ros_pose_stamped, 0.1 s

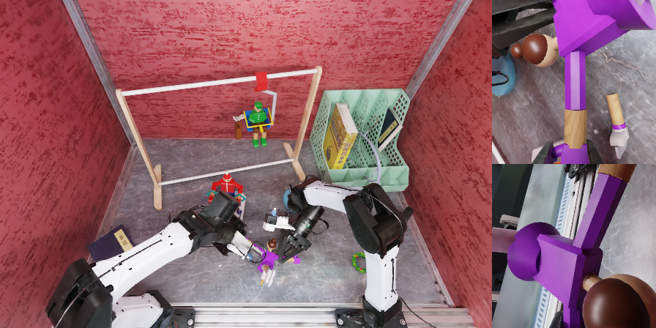R 159 -49 102, -69 58 -43, 62 18 -76, 14. L 205 65 136, 20 -54 -82, -67 53 -52, 26. Camera -119 73 890, 63 -1 -77, 0 -100 2
right_pose: {position: {x: 0.1595, y: -0.0493, z: 0.1017}, orientation: {x: -0.636, y: -0.557, z: 0.081, w: 0.528}}
right_gripper: {position: 0.0138}
left_pose: {position: {x: 0.2052, y: 0.0649, z: 0.1356}, orientation: {x: 0.377, y: -0.876, z: 0.301, w: 0.013}}
left_gripper: {position: 0.0256}

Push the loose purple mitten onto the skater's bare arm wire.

right_pose: {position: {x: 0.1595, y: -0.0493, z: 0.1037}, orientation: {x: -0.637, y: -0.556, z: 0.078, w: 0.528}}
right_gripper: {position: 0.0000}
left_pose: {position: {x: 0.2051, y: 0.0645, z: 0.1382}, orientation: {x: 0.378, y: -0.874, z: 0.303, w: 0.013}}
left_gripper: {position: 0.0000}
